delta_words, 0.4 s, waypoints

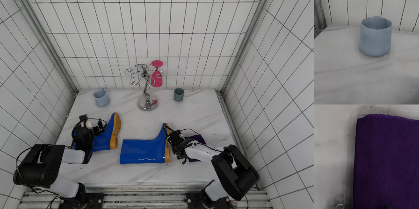R 167 861 373, 28 87 41, 90 -38 19, 33. L -385 766 506, -19 23 95, 98 -4 21, 93. Camera 882, 0 77 64, 100 0 0

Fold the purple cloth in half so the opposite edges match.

R left 2 up 8 near 4 tipnear 1 open 1 L right 0
